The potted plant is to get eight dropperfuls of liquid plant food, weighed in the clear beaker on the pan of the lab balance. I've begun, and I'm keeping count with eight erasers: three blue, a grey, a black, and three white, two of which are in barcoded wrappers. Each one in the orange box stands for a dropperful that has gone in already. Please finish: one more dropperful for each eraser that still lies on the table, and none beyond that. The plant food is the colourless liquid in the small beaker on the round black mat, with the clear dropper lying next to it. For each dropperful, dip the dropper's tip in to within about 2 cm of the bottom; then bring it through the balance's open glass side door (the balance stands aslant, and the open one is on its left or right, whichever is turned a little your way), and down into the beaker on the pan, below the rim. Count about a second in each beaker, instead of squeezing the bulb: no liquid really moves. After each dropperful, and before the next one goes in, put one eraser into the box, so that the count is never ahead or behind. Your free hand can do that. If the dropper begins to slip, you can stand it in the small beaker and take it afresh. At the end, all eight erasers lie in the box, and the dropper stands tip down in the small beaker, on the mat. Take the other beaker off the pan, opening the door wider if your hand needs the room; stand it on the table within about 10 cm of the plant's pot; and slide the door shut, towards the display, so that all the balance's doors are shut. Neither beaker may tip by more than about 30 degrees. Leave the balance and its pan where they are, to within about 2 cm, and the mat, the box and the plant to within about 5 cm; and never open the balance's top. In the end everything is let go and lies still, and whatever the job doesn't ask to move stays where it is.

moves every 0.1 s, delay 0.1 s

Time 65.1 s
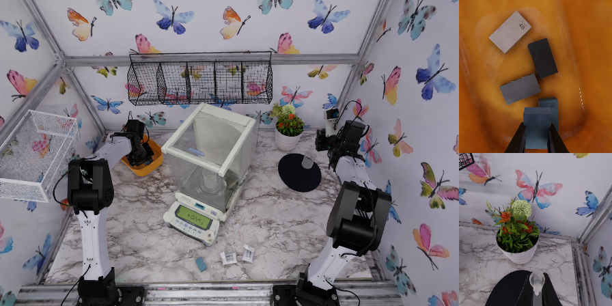C551 R587667413488539591599496514011 L406714413492593536583487554023

hold
hold
hold
hold
hold
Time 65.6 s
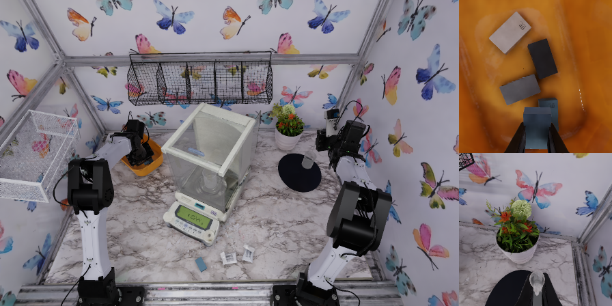C551 R587667413488539591599497515011 L406714413491593536583487554023

hold
hold
R501507501 L500499500500500500531
R501515502 L500499500500500500531
R502527502501501500490 L500499500500499500521
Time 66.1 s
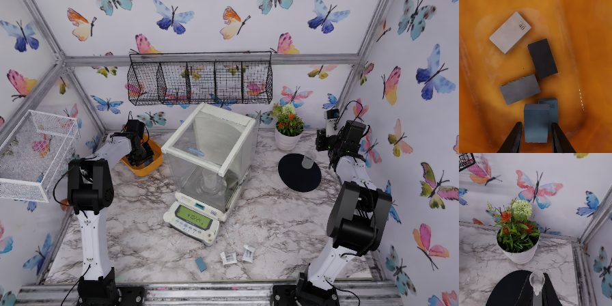C551 R587667413487539591599497515011 L406714413491593536583487554042

R502540502
R502552501 L500492498499499500500
R503553501499502501490 L500486497
R503543501 L500472498
R503533500 L500460499
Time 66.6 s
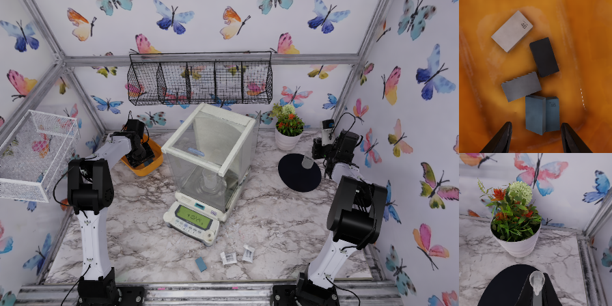C551 R587681413487541590599498515011 L406713412491593535583488554053

R503520501502502500490 L503455494500500501500
R502511500 L506456486500501502500
R502507500 L512459468499503504500
R502508499 L520458457499505505500
R502509498 L526461443499506505500
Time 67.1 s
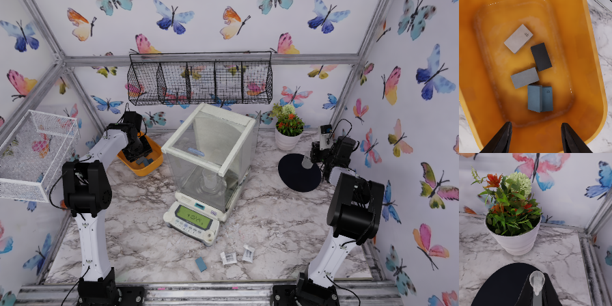C551 R588686414488539591599497515011 L407701409489593534584490553053

R501510498 L527464438499507505500
R501510497 L524473433499506504500
R501509498 L522479433499504502500
R502505499 L521489431498502498500
R502501500 L522496431498500494500
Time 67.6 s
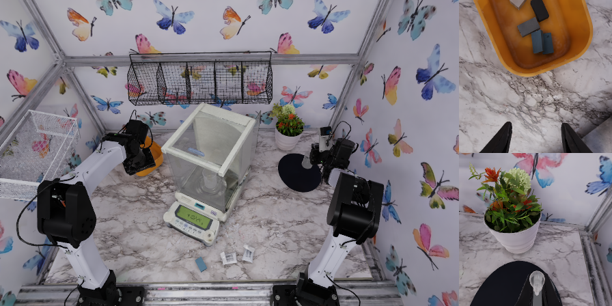C551 R588688413488539591599498514011 L418690383488593534590495544053

L524505431497497490500
L528511432497496486500
R499490499 L534516436495495483500
R499480497498500500490 L538519439493494481500
R498456497 L544519443490493482500
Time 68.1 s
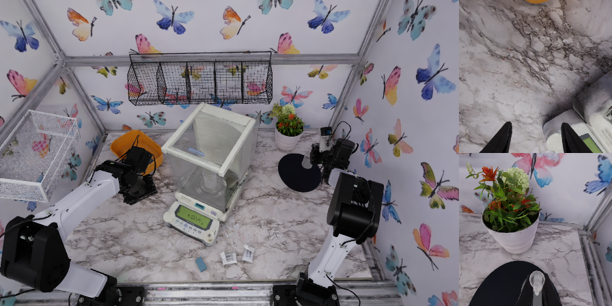C551 R588688413489540591599498513011 L427693355497596528589489545053

R497430498501500500490 L548519443488493483500
R491408492511498501490 L552517444485493487500
R483404483518496503490 L552516443483492491500
R464423465521491512490 L551514443482492497500
R449441453523486519490 L547516440481491502500
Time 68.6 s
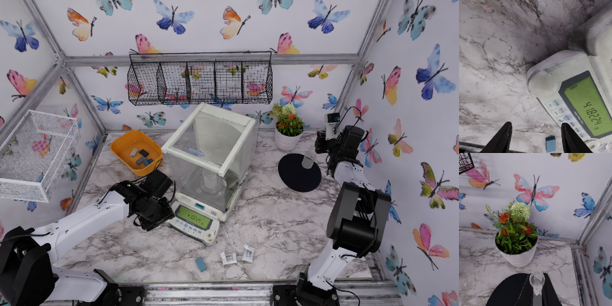C551 R587666411488532594599498513011 L447699334511598515586483548053

R439456447521481525490 L545517440483491507500
R436456447520479528490 L545514444487491509500
R435452448519477528490 L542514454494490509500
R433453446517475527490 L535516462499490510500
R435457446515474524490 L526518474503490508500
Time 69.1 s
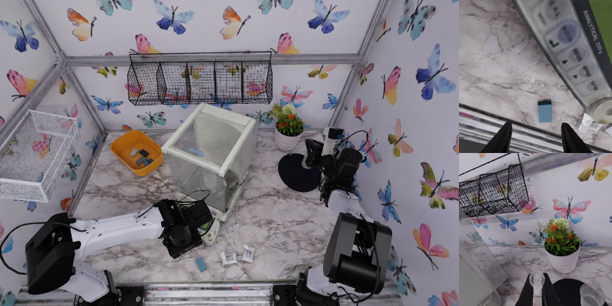C551 R568657391467507594592526530011 L468706312503600501587497549053

R439463446512474522490 L523518484506491506500
R445469450510476518490 L516516493506492504500
R451472454508478515490 L511515497505493502500
R455476458508481512490 L505514500503495501500
R458479460508483509490 L502515500502496501500
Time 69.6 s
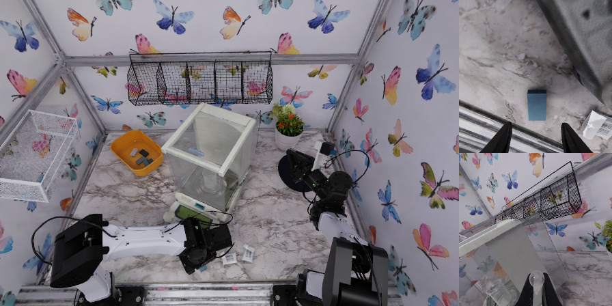C551 R548650373444487582570544555011 L477713306497600506585499553053

R458484463510486507490 L497516499500498502500
R458487465511488505490 L494518497500498504500
R459491472514492502490 L493517497499499504500
R464492479516498500490 L493516497499499503500
R467495488518503498490 L492516496499499504500
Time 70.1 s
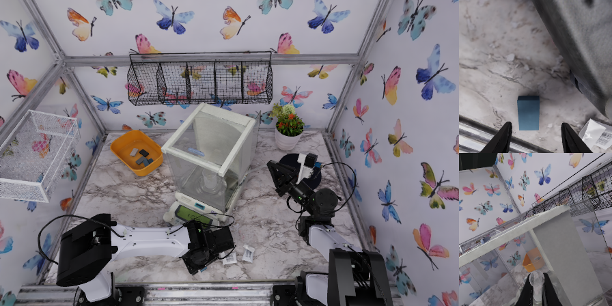C551 R530650361431476568555544571011 L478717307499600508584497555053

R470501496518508496490 L492516496499499504500
R474503502515510495490 L493513496499499504500
R478500504514511495490 L492509496499499504500
R482495506512510496490 L492506496499499504500
R483494509509507497490 L491506496499499504500
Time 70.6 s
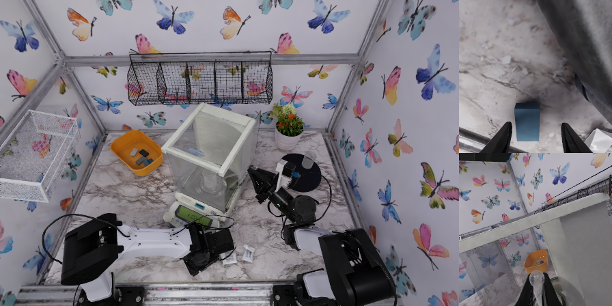C551 R516653358430471565557533575011 L479720307499600508584497555053

R490492508507506498490 L491506496499499504500
R495488506506505499490 L491506496499499504500
R499487503506504500490 L492505496499499504500
R499488502505502500490 L494503497499499503500
R499488501505502500490 L495502498
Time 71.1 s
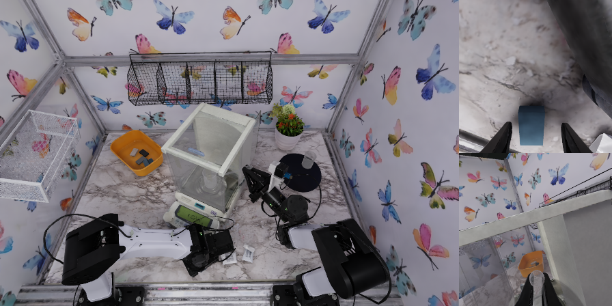C551 R513655360433470568561530574011 L478721307497600507583498555053

R498489501504501500490 L495501499
R498491500504501500490 L496500499
R499494499 L498500499
R500497499
R500498499
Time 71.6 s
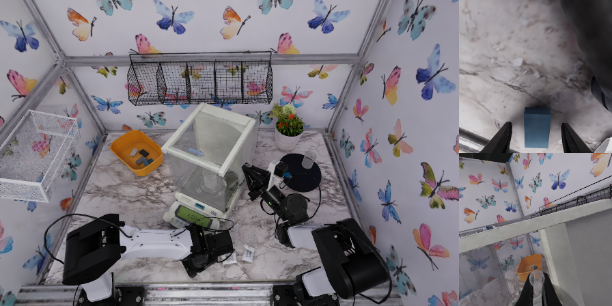C551 R513652361434468567562527574011 L476721306495600507583500556053

R500498499
R500498499
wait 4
R492499504 L501503500500502500491
R484499508 L502506499500502499491
R476503513499501498490 L502506499500502499482
R474512517496502497490 L503505500500502499482
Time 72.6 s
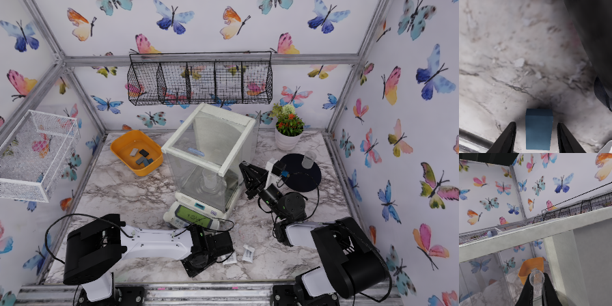C551 R509649361433465565560525576011 L476722306495600507583500556042

R476522518494502493490 L502504499500502499482
R478531519492503490490 L502504499500502499482
R482536517491503488490 L500492499500502500484
R483537515490502487490 L499483499499502500484
R489532511491502490490 L499473499499502500491
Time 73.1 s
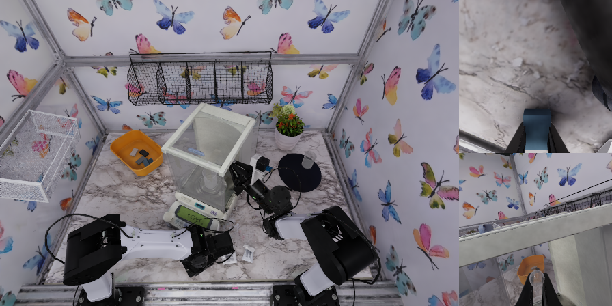C551 R500652365431470566562523575011 L476722306494600507583501555023

R494526509493501492490 L502463500500502499491
R497522507494501495490 L498460508500502496491
R498519506495501496490 L490462515500503495490
R499517505495501497490 L476465526501503494490
R499515505495501497490 L468467536501503493490
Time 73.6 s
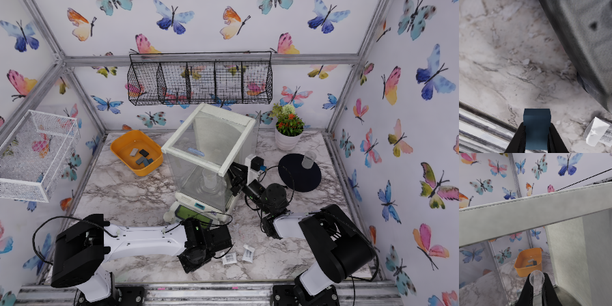C551 R498656366430476568564522574011 L474712308495600507584500555023

R499513504496500497490 L461468542503504490490
R499509502497500498490 L459470544505506488490
R500505501 L459472546508507487490
L463472548511508487490
R507489497503500505490 L466473552514508488490
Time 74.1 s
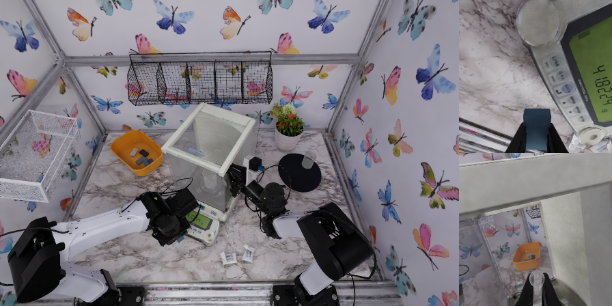C551 R498660367430481569565523572011 L456701326505599512581489558022

R514478493505499510490 L468473555517508489490
R522472487506499514490 L470474558518507492490
R528470480505498516490 L472473561518506494490
R536478466501498516490 L476473566517505496490
R542483456498498517490 L479471573516504497490
